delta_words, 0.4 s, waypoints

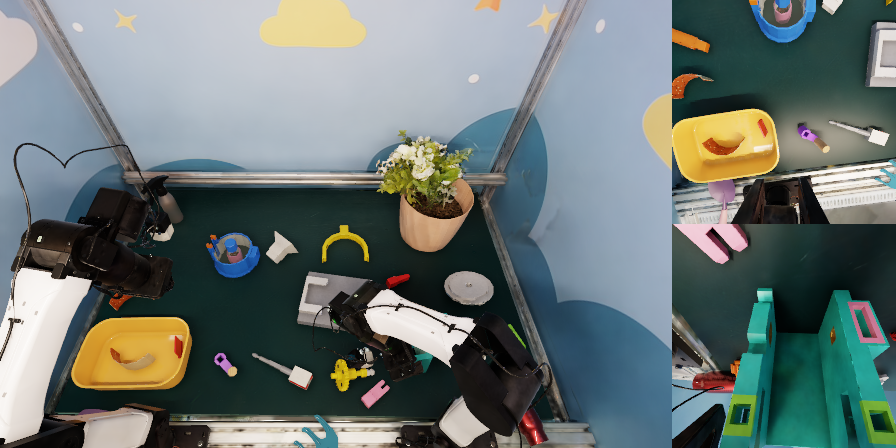R 171 799 288, 57 82 7, -17 4 98, 93. L -330 601 342, 4 95 31, 99 0 -13, 25. Camera 898, 0 77 63, 100 0 0

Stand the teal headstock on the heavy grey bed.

R right 16 down 28 away 11 tipaway 2 cw 1 tipleft 2 open 1 L right 0 tipaway 0 open 1
